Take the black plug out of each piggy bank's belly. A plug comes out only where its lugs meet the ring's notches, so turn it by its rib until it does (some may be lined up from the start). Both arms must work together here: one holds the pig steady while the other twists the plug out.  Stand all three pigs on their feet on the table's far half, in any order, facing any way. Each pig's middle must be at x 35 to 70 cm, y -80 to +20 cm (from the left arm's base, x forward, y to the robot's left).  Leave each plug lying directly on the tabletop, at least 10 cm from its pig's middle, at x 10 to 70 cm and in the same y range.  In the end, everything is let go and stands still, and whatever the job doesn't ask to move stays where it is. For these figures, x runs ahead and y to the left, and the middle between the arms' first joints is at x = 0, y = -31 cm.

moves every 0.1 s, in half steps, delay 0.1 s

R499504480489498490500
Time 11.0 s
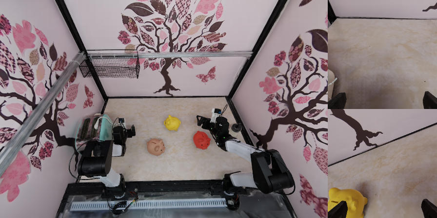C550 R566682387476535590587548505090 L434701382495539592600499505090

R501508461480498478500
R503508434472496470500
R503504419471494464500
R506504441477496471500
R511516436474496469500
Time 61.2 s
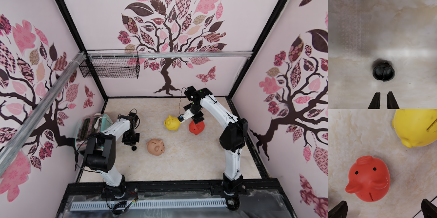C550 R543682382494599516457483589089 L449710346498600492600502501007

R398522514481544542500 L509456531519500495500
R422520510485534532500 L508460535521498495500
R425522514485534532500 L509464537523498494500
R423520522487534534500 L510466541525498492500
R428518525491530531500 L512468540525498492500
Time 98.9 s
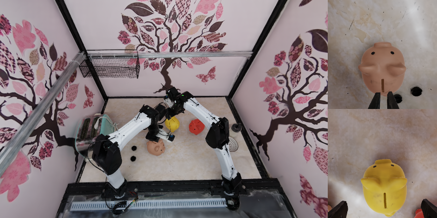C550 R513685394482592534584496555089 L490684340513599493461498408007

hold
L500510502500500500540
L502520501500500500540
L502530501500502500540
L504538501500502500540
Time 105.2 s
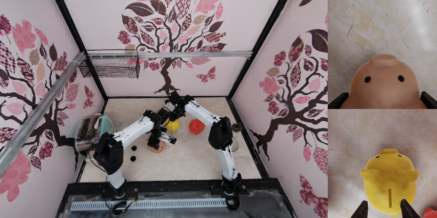C550 R516692389477593527584505554022 L494690340517598494461501408082

R501436487510506557487 L520464489481474463490
R501444479510502557500 L531474491479470456490
R504452474508502558500 L537480491480470451490
R507454470508500558500 L541488492480470449490
R509450467510498559500 L547486497481472447490
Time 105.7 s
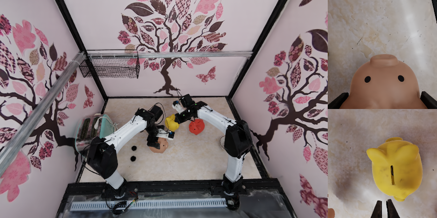C550 R520689382456585528582526551008 L496685338537592490476499403082

R510444463512498561500 L549484501481472445490
R511442458514496560500 L550480502482472443490
R512442454514494560500 L548476505482472443490
R513442452517492562500 L549470507484472440490
R516444447517490562500 L545464510484474440490
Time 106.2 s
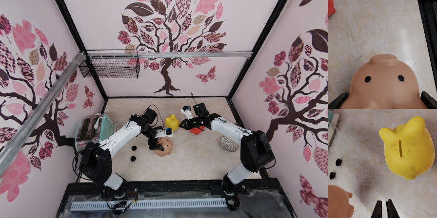C550 R526687370432567529571550550008 L502683336565576490495491401082

R517444442518488559500 L542460511484474440490
R515440441520486559500 L538452514481476439490
R514438437522484558500 L534448513481478439490
R513440433524482556500 L528440514481480439490
R513440433525480554500 L524436513481482439490
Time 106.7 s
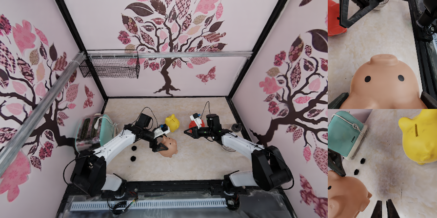C550 R531685358416545530554566553008 L506679336583555495508479403082

R507438433526478549500 L518432514481484439490
R504438431528476547500 L512428516479486439490
R496436433529474543500 L506426515480488441490
R492436434528474539500 L501422514480492443490
R484432442528474532500 L496422509482494449490
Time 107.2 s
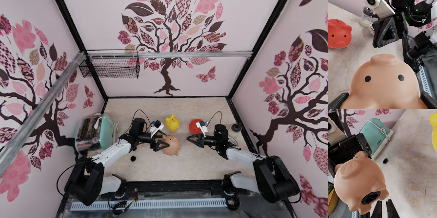C550 R532681345405519524530573562008 L507673337596527502514457411082

R479434447527476528500 L494426508487498454490
R479442456524478523500 L493432506491500461490
R481454465519484518500 L495444503495500468490
R486464475516488515500 L495460503496500476490
R487468479513490513500 L494472501498500482490
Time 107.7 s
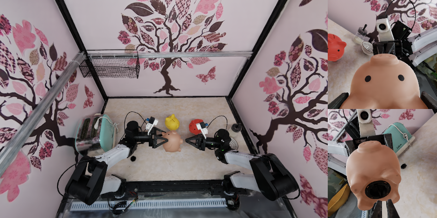C550 R528671338401502513512568572008 L506663338600504504506442419082

R490474482511492512500 L493480504498500484490
R491476481509494510500 L493484504501498485490
R492476483509494510500 L493488504499498486490
R492480485508494508500 L492486502501498487490
R495486489506496507500 L495488503504498491490
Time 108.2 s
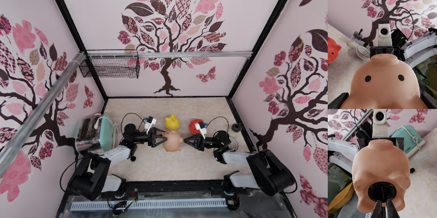C550 R526668336400497509505566575008 L505661338600498504502437422082

R500488492505498505500 L495490503506498492490
R501490494505500505500 L497494505507498494490
R503492495 L495498505507496496490
R503496495 L495502505505496497490
R503496495 L497500505505498497490
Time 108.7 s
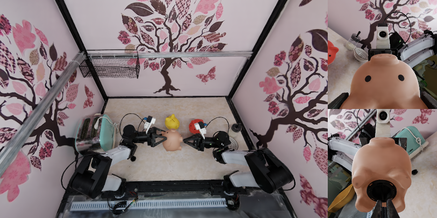C550 R525667335400495508503566576008 L504659338600495504500437423082

R501498496 L499498504506498499490
L499496502
L500494500
L500494500
L500496500
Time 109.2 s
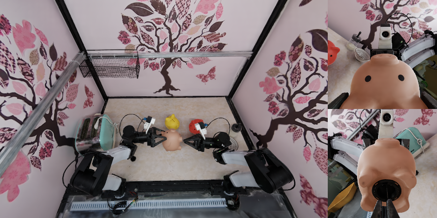C550 R525667334400494508502565576008 L504660339600495504500437422082

L500494500
L500496500
L500496500
hold
hold
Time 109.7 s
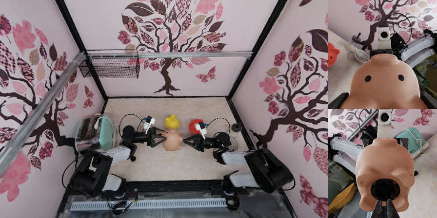C550 R525667335400494508502565576008 L504659338600494504500439421082

hold
hold
hold
hold
hold
hold
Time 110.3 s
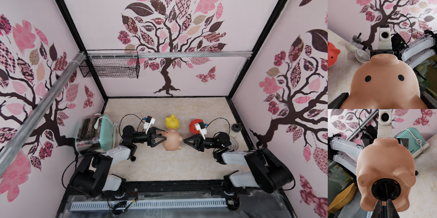C550 R525667335400494508502565576008 L504659339600494505501439421082

hold
R492502502504500499500
R486502501508500500500
R482504502510500500500
R481504507512502499500
R481502509514504499500
